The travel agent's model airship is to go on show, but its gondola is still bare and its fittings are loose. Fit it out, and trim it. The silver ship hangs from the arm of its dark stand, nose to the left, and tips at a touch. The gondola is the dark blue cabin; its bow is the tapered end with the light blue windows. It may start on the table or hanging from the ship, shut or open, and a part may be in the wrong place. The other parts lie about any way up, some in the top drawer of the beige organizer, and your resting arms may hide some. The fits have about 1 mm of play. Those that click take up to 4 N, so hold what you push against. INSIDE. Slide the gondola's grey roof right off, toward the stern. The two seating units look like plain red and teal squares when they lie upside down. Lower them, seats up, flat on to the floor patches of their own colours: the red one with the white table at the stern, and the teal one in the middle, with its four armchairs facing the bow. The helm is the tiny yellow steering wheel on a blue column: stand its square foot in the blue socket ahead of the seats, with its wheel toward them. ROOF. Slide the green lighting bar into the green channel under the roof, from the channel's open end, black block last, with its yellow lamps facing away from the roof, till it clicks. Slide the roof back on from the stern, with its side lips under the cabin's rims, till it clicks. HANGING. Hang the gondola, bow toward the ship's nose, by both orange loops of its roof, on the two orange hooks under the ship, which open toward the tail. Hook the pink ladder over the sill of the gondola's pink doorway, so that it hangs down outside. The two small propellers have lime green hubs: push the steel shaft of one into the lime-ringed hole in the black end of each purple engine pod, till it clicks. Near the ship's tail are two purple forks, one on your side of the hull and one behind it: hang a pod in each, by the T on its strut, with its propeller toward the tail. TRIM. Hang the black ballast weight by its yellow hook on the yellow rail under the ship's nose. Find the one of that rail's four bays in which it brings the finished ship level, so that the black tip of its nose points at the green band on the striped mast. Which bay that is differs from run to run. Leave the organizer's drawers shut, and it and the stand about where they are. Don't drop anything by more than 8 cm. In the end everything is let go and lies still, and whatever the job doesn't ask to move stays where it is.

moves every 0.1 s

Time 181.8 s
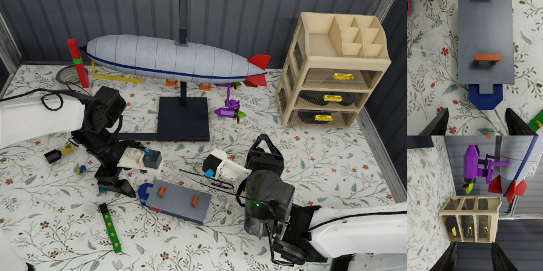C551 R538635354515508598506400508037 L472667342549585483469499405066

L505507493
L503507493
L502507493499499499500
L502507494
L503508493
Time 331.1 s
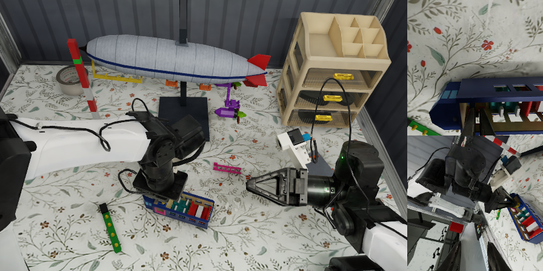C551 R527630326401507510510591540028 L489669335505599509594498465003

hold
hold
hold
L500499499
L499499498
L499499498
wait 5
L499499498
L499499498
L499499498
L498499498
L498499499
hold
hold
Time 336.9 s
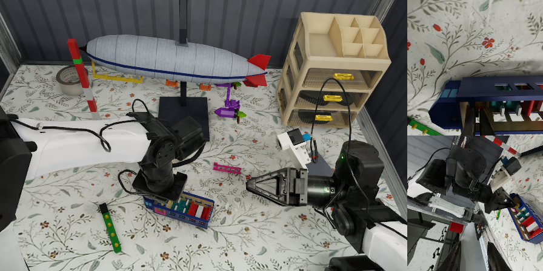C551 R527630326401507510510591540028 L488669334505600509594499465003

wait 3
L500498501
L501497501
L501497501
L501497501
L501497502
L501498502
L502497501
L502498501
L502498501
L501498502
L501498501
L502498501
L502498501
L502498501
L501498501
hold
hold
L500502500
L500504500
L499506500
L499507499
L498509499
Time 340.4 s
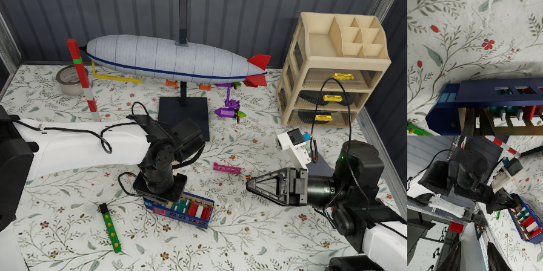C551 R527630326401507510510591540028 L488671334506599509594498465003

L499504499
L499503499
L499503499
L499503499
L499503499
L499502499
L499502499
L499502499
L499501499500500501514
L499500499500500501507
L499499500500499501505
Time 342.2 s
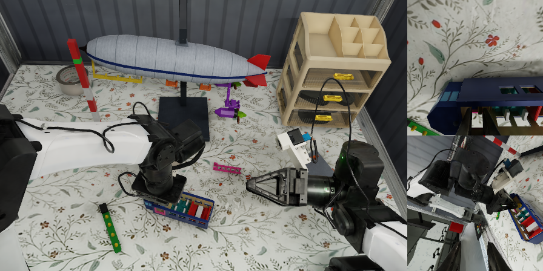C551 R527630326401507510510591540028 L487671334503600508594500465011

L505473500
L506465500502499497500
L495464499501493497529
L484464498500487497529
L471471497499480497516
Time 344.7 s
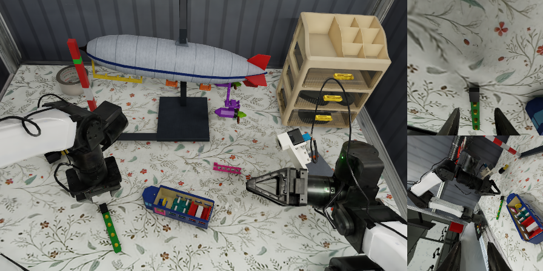C551 R527630326401507510510591540028 L453668335498600500591502541039

L501492503504498497500
L501492503504498497500
L501493502504498497500
L501497501502499498500
hold
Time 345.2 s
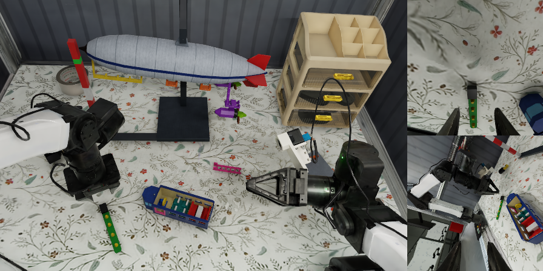C551 R527630326401507510510591540028 L453666335501600504591497542039

hold
hold
hold
L499505497
L498508495
L498509494500499501500
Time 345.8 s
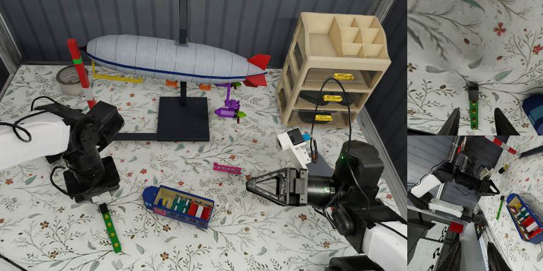C551 R527630326401507510510591540028 L453667334501600503590498543039

L500505498
L501503500
L501503499
L500505497
L500504497
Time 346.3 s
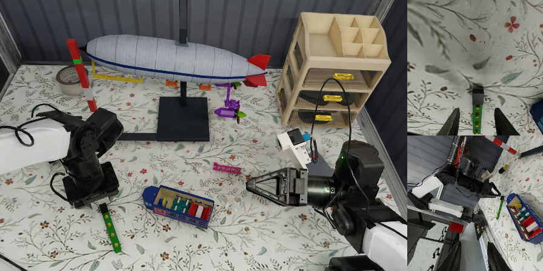C551 R527630326401507510510591540028 L452670332500600502590499544039

hold
L501499502
L501498502
L501498501
hold
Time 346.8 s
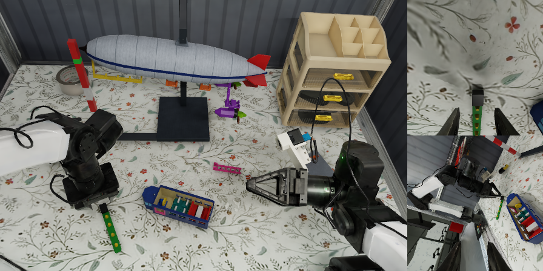C551 R527630326401507510510591540028 L452671333501600504590497544039

hold
hold
hold
hold
L499505500
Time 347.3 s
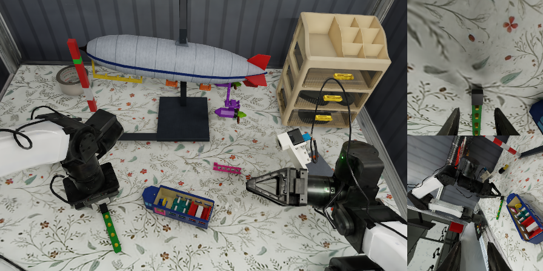C551 R527630326401507510510591540028 L452670333501600504590498544039

L500509500
L500512500
L501509501
L501509502
L501511502499501501500
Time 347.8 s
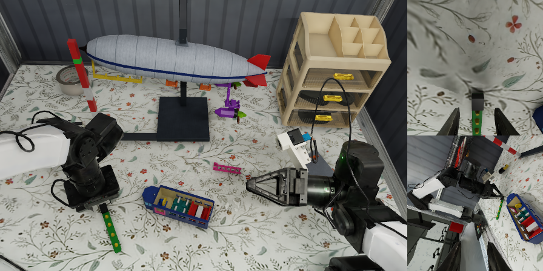C551 R527630326401507510510591540028 L452673333501600505590497544039

L500513501
L500514500
L500511500
L500508501
L500506501
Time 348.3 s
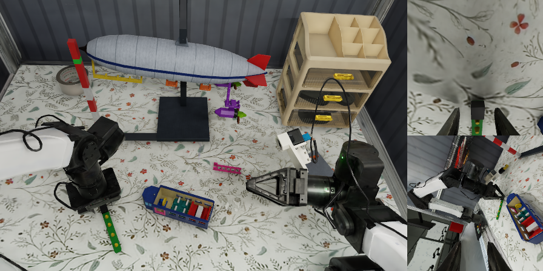C551 R527630326401507510510591540028 L452675333501600505590497544039

L500505500
L500505499
L500505499
L500504499
hold
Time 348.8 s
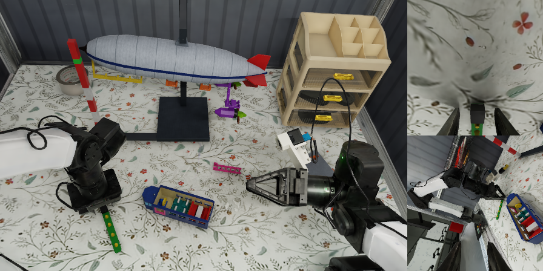C551 R527630326401507510510591540028 L452677333500600504590498544039

hold
hold
hold
L500500500500500500469
L500499500500500500469
L500500500500500500483
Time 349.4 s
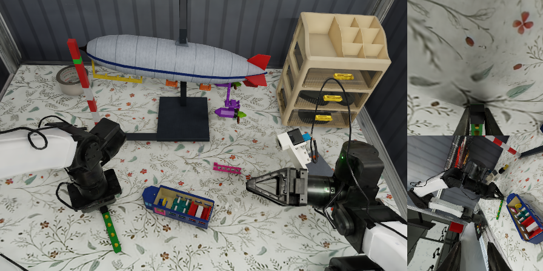C551 R527630326401507510510591540028 L452677333500600504590498544015

L500500500500500500493
L500500500500500500494
L500500500500500500494
hold
hold
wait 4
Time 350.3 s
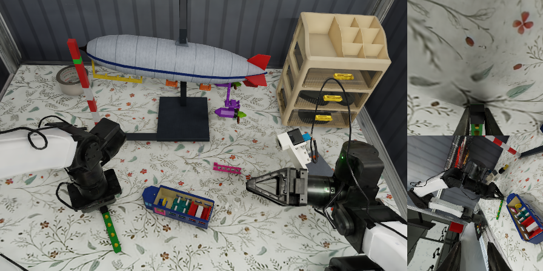C551 R527630326401507510510591540028 L452677333500600504590498544015

R511498511502502494540 L500493500
R522496521504505489540 L500486500
R522495520504504488540 L500485500
R523504512503502486521 L501479502
R525512508501502484511 L501475503
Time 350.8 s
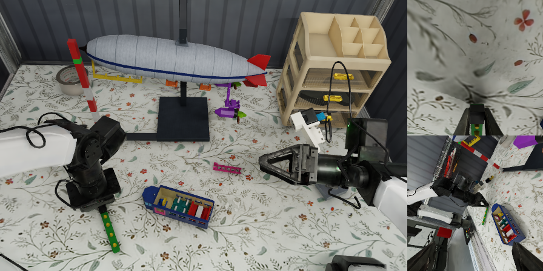C551 R535627337404519519525586544087 L452675332499600502590500544015

R521508505502502486500 L501477502
R523506506504502484500 L501482502
R525507507505502483500 L500489500
R521505508503502486500 L500491500
R525508510503503484500 L501491502
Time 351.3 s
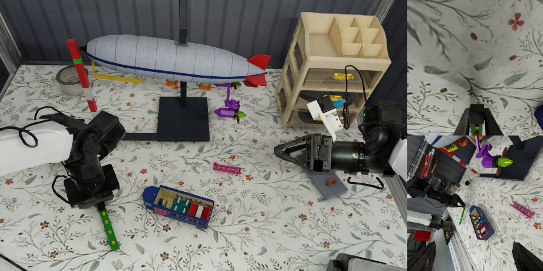C551 R545629344410534527543577547087 L452672332499600502590500544015

R527511510503504482500 L501491503
R535514515504506480500 L502492503
R538518516505506478500 L501495502
R538523514505506478500 L500498501
R538526512506506478500
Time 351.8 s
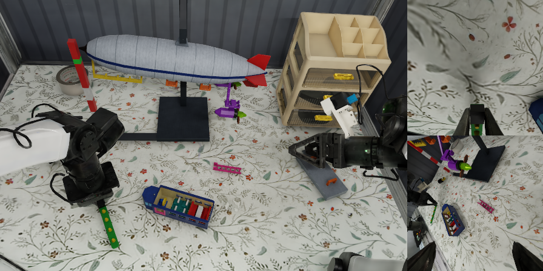C551 R558635351425554539566558547087 L452669332500600504590499544015

R527519508504504484500
R526523507504503484500
R527529505504504484500
R525528503503504486500
R527530503504504485500
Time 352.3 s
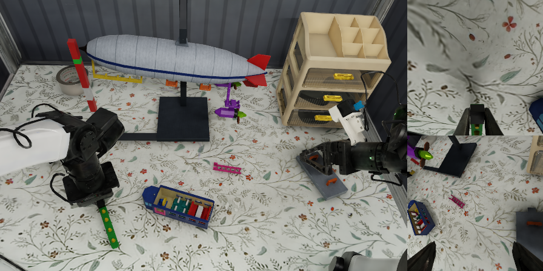C551 R569644354440565547580540545087 L452669332500600503590499544015

R528530504505504483500
R526529502505504485500
R527531501505504484500
R528529502506504484500
R527529502507504484500
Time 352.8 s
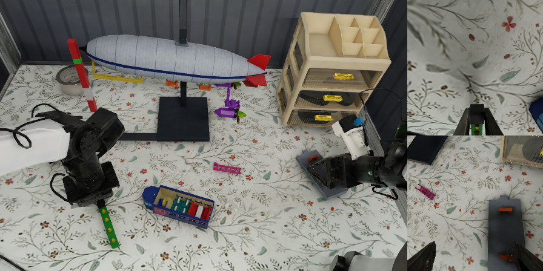C551 R579656354456572554588523541087 L452669333500600504590499543015

R519519503506503488500
R517515503505502490500
R515512503505501491500
R515514501504502492500
R511516499502501493500
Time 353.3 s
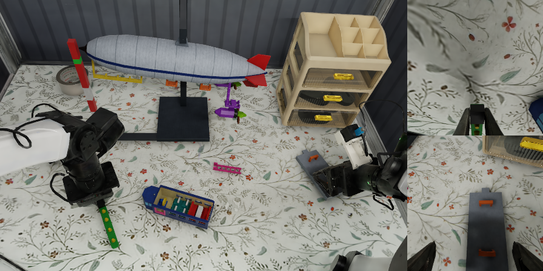C551 R585662354467573559592509539087 L452669333500600504590499543015

R509514499502501495500
R508512500501501496500
R507511499501501496500
R506511499501501496500
R506511498501501497500
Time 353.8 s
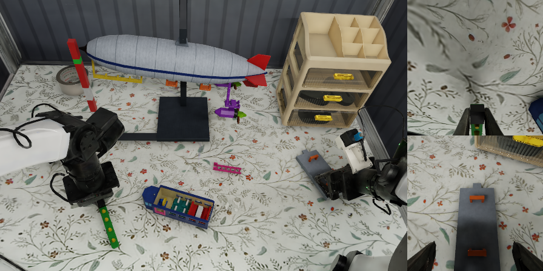C551 R588666355473574562593503537087 L452669333500600504590498543015

R505510498
R503507499
R500506498
R499505497
R498505497
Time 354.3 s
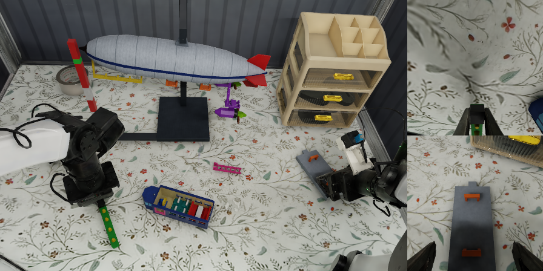C551 R590667355475573563593500537087 L452669333500600504590498543015

R498505497
R498505497
R498503498
R499501499
hold
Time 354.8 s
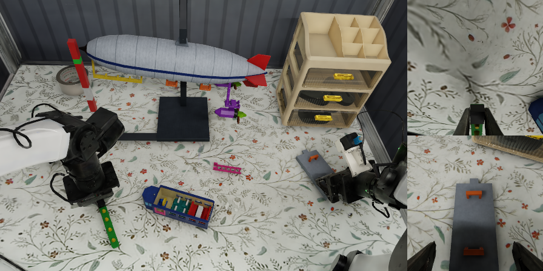C551 R590668354474574562593502537087 L452669333500600504590498543015

hold
R498504504
R497509508
R495513511
R495513513
R497507511
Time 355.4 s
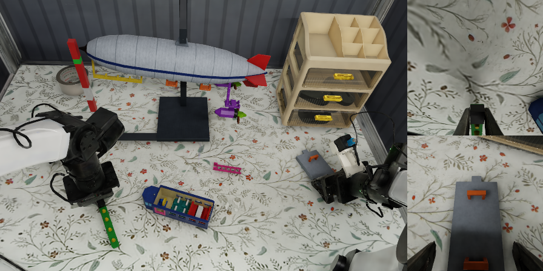C551 R588672356473575561592503538087 L452669333500600504590498543015

R499505512503502499500
R499505511503502499500
R498506511
R499504509
R499502509
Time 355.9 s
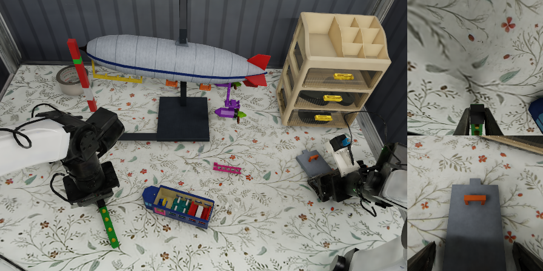C551 R588675359474574562593501538087 L452669333500600504590498543015

R499503509
R497505508
R497506508
R498504507
R499502505
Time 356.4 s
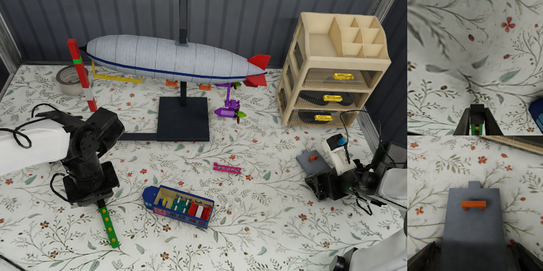C551 R587677361474573563593501538087 L452669333500600504590498543015

R500500503
R499500502
R498500501
R498501501
hold
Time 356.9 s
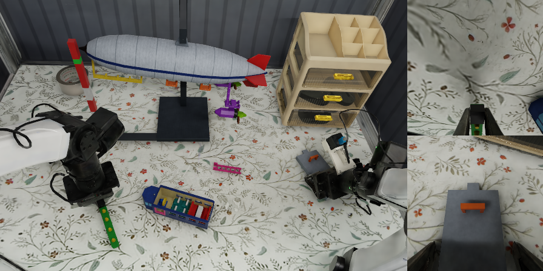C551 R587677362474573563593500537087 L452669333500600504590498543015

hold
hold
hold
R500500500500500500469
R500500500500500500469
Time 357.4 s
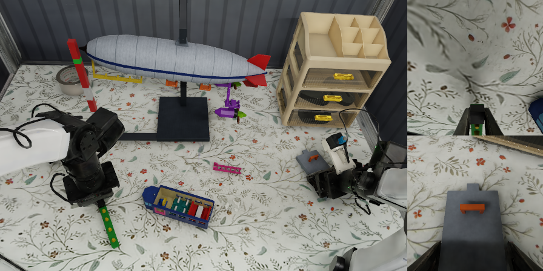C551 R587677362475573563593501536069 L452669333500600504590498543015

R500500500500500500484
R500500500500500500491
R500500500500500500491
R500500500500500500491
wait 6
R500490499 L509493505503499493490
R499479499 L518487511506498485490
R491469496496500506490 L527480516509496478490
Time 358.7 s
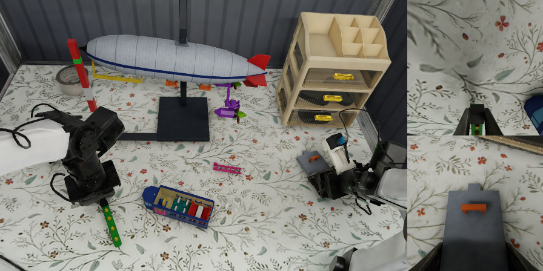C551 R586675361474574562593502536066 L454668334505600505590493544015

R484462495494500512490 L532474520511496473490
R474463492491500518490 L536471521512495471490
R465470485487500524490 L539471522511495470490
R459474479485500527490 L542471522511495470490
R458473479484500529490 L543471522511495470490
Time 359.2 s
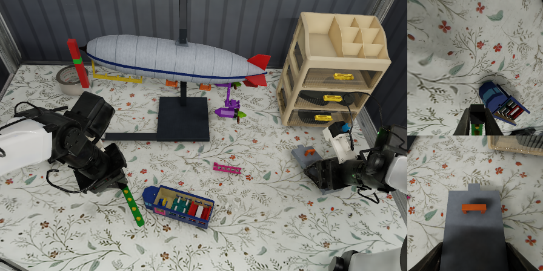C551 R578665358461575553591524533066 L466659341534592519580461545015

R458470480485500529490 L543470522512495470490
R457467482486500529490 L543469521512495469490
R457465481486501530490 L542469521512496469490
R458464481487501530490 L542468522512496468490
R459463482487501530490 L542467523514496468490
